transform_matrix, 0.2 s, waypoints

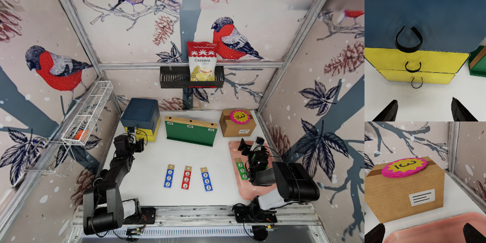R 362 -352 127, 97 -20 -15, -22 -97 -9, 96. L 374 332 145, 86 -8 -51, -9 -100 2, 62. Camera -116 61 899, 64 0 -77, -1 -100 -1
right matrix: 0.127 -0.219 0.967 0.362 -0.125 -0.971 -0.203 -0.352 0.984 -0.095 -0.151 0.127; gripper: 0.096
left matrix: 0.506 -0.086 0.858 0.374 -0.030 -0.996 -0.082 0.332 0.862 0.016 -0.507 0.145; gripper: 0.062

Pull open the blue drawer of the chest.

left matrix: 0.577 -0.154 0.802 0.391 -0.076 -0.988 -0.135 0.342 0.814 0.017 -0.581 0.183; gripper: 0.050
